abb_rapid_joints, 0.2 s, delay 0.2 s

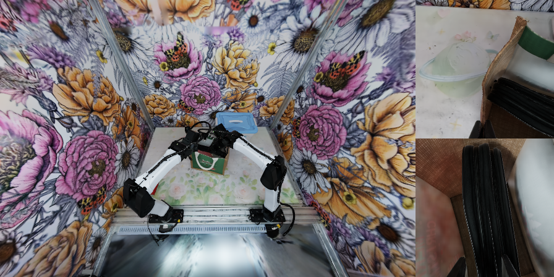R joints 38 112 106 -53 -13 -19, 356 36 190, 27 49 -83, 88 -47 1, 31. L joints -31 83 78 -45 -26 -27, 362 171 237, 71 7 -70, 9 -100 -1, 5. Camera -138 59 882, 65 -1 -76, -1 -100 0
T_ROB_R: MoveAbsJ [38.5,112.1,106.4,-53.2,-12.6,-19.5], vmax, fine, tool0;
T_ROB_R: g_MoveTo 31.5;
T_ROB_L: MoveAbsJ [-31.0,83.3,77.5,-45.0,-26.0,-27.2], vmax, fine, tool0;
T_ROB_L: g_MoveTo 5.1;

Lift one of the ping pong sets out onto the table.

T_ROB_R: MoveAbsJ [39.0,112.0,105.6,-52.0,-12.6,-19.0], vmax, fine, tool0;
T_ROB_R: g_MoveTo 30.5;
T_ROB_L: g_MoveTo 0.0;
